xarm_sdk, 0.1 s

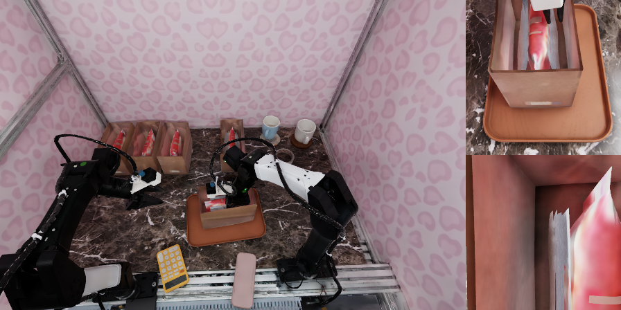R 216 -53 125, -17 41 -90, 98 8 -15, 14. L 217 170 232, 4 -78 -62, -100 -5 0, 39. Camera -137 -26 881, 61 -7 -79, -10 -100 1
right.set_servo_cartesian([216.3, -53.4, 125.0, -170.4, -24.6, 90.9])
right.set_gripper_position(129)
left.set_servo_cartesian([216.6, 169.9, 231.8, -179.9, -51.4, -87.4])
left.set_gripper_position(355)

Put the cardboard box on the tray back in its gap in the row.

right.set_servo_cartesian([213.5, -62.3, 165.8, -169.3, -21.6, 88.4])
right.set_gripper_position(103)
left.set_servo_cartesian([216.5, 169.8, 231.8, -179.9, -51.5, -87.4])
left.set_gripper_position(364)
